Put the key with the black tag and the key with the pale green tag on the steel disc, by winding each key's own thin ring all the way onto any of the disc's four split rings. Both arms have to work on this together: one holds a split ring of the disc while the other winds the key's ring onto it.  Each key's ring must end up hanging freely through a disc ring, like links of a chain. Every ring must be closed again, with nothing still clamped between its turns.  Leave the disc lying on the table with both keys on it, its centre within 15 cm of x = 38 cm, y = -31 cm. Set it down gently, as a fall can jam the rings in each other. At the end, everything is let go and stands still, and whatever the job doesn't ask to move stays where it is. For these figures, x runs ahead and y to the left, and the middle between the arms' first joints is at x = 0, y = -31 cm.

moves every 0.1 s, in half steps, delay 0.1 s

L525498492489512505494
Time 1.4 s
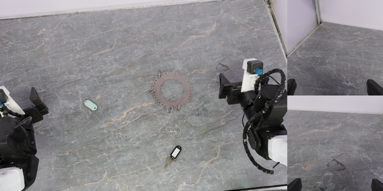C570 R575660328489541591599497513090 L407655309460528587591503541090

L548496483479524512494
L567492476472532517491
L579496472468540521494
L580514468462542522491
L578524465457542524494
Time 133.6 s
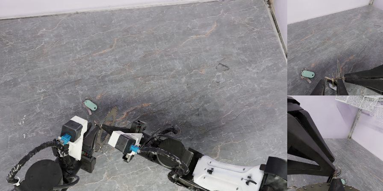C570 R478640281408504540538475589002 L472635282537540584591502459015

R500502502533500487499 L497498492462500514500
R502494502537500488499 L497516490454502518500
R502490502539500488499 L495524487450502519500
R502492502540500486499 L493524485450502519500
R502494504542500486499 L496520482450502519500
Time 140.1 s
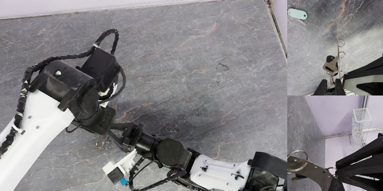C570 R478642282409502541506402518002 L473641284499600496591499458009

R500496498479500510499 L500468504523500490500
R500496498469500513499 L500470504536500485500
R500502500463500512499 L502478504542498482500
R500508502461500512499 L505486513544498482500
R498514502459500510499 L510492521546498482500
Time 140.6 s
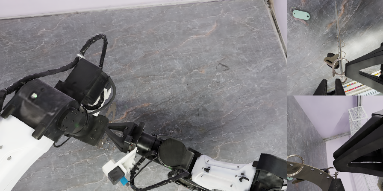C570 R478639282409499541514406530002 L471637280506599509591499458009

R498518502457500510499 L513492529548498481500
R498518502457500510499 L513490529550498481500
R498516502457500510499 L513484531550498479500
R498518502455500510499 L515482534552498479500
R498518504455500508499 L515482534552498479500
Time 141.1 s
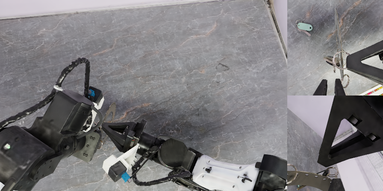C570 R478638281409498541524417550002 L470637278516593532591499458009

R498518504455500508499 L517482534552498479500
R498518504457500508499 L517480536554496477500
R498520504457500506499 L517476536554496477500
R497520506457500506499 L515472536555496475500
R497520506455500506499 L517468536555496475500
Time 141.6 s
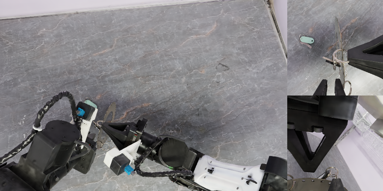C570 R478636281409498540532434568002 L470639277525580554590500457009

R497520506455500506499 L517468536557496475500
R497522506455500506499 L517466534557496475500
R497526506468500501499 L515462536544496480500
R498528504478500498499 L515456536534496485500
R498528504487500493499 L515454534525498490500
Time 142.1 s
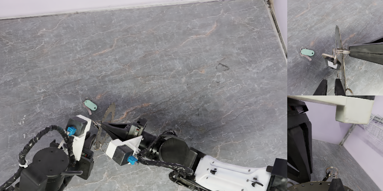C570 R478634281408498540536452580002 L470640277532562571591500458009

R498528504491500491499 L511466527519498494500
R497528506493500491499 L508474521515498495500
R497528506493502491499 L508478519512500497500
R498526504495502491499 L507484515510500499500
R498522502497500492499 L505490511
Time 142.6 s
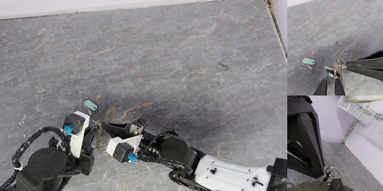C570 R478635282408500540536456582002 L471636280534556576591501459009

R498518500499500494499 L503494506
R498512500 L502496504
R498510500
R498508500
R498506500
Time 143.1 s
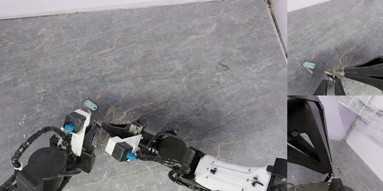C570 R478637282409503540535456583002 L471635281534554577591502459009

R498504500
hold
hold
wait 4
L502500498498500500505
L504500498498500500505
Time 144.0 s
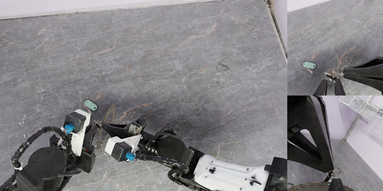C570 R478638282409504540535455583002 L471635281534554577591502459010

L504500498
L504498500
L504496504
L504496504
L503494506
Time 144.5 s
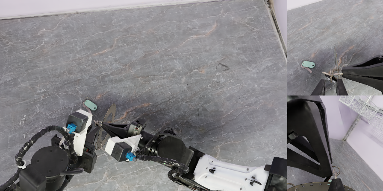C570 R478638282409504540535455583002 L472636281534555576591502458014

L503490506
L503488506
L503488506
L503486506505498494500
L503486506505498494500
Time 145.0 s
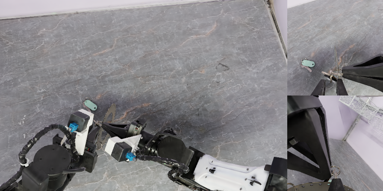C570 R478638282409504540535455583002 L472637282533556576591502458014

L503486506
L502488504
L502490504
L502492502
L500494502
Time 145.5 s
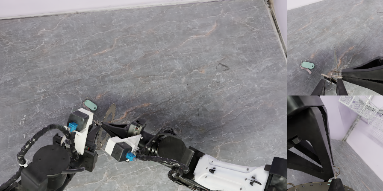C570 R478638282409503540535455582002 L472636282534555577591502459014

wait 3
L500500500
L500500502
L500500502500500500495
L500500502500500500495
hold
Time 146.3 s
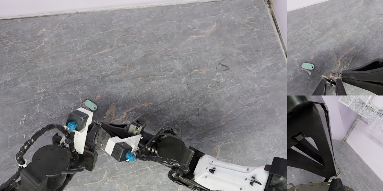C570 R478638282409503540535455582002 L473635282534554577591501459010

hold
hold
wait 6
L502500500500502500495
L502500498500502500495
hold
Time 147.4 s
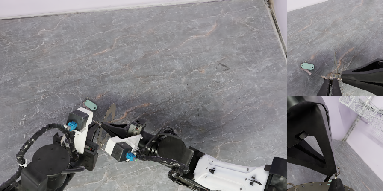C570 R478638282409503540535455582002 L473635283534554577591501459003

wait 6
R500502500492500503499 L498500500504500498500
R500504500483500506499 L498502500508500497500
R500504500475500512499 L498502500513500495500
R498508500469500513499 L496508498517500494500
R498510500467500513499 L496510500517500494500
R498510500467500513499 L496510500517498494500
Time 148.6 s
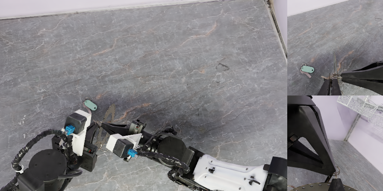C570 R478638282408503540537465586002 L472635282536548580591501459002

R498508500467500513499 L498506502517498492500
R498508500464500515499 L498506502517498492500
R498508500464500515499 L498506502517498494500
R500506500464500515499 L498504502519498494500
R500506500473500509499 L498502502515498495500
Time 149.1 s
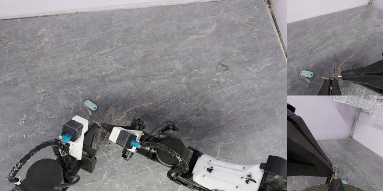C570 R477639282408503540539484591002 L472636282538539584591501459002

R500504500481500506499 L498500500510498497500
R500504500490500503499
R500504498492500501499
R500506498494500501499 L498506500
R500508498 L498508498
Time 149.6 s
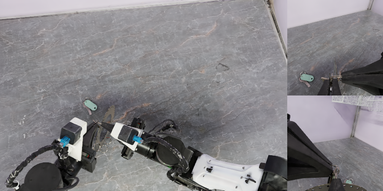C570 R477638282408502540540492592002 L472635282538534586591501459002

R500508500 L498508498
R500506498 L498506498
R502504498 L498504500
R502504498
hold
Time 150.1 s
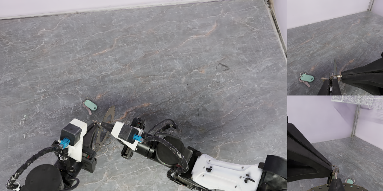C570 R477639282408503540540494592002 L472636282538533586591502460002

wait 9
R500504500502500496499
R498504498504500496499 L500502500498500502500
R498504498507500495499
R498502496509500495499
R496504496509500493499 L500502500496500502500
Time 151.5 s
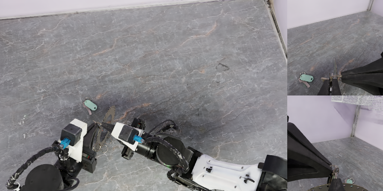C570 R477639282408502540540493591002 L472636282538533586591502459002

R496504496511500493499
R498502496509500495499
R498502498504500496499 L500496500
L500494502
L500492502
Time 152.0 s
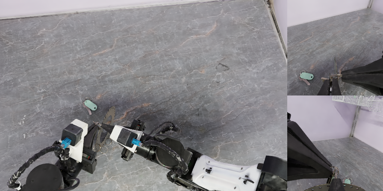C570 R477639281409503541540488591002 L472637282538535585591502459002

L502494502
L502492502
L502494502
L502492502
L500492502
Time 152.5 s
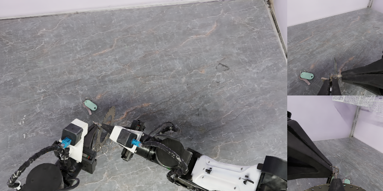C570 R477639281409503541540487591002 L472637282538536585591502459002

L500494502
L502494502
L502496502
L500496502
L500494502
L500496502
hold
R498496500 L500496502
R498496500 L500496500
R498496500
R498496500
R498496500
R500496500
R498496500
R498496500
R500496500
hold
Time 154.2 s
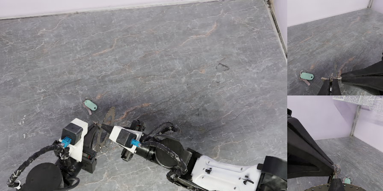C570 R477640281409504541540487591002 L472637282538536585591502459002

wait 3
R500496500
hold
hold
L502502500498500500513
L502502500498500500513
L502502500498500500509
R500494498 L500506498
R500492498 L500510498
R500492500 L498510498
